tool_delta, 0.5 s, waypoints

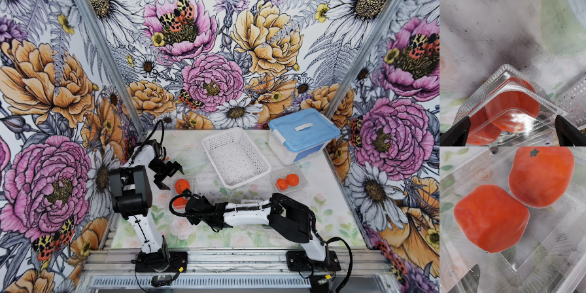R -123 843 332, -50 71 49, 69 -2 72, 69. L -212 800 445, 45 89 -7, 65 -28 70, 91. Camera 891, 0 77 64, 100 0 0

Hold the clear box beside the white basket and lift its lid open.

R488496481501497500501 L510506487506503501501
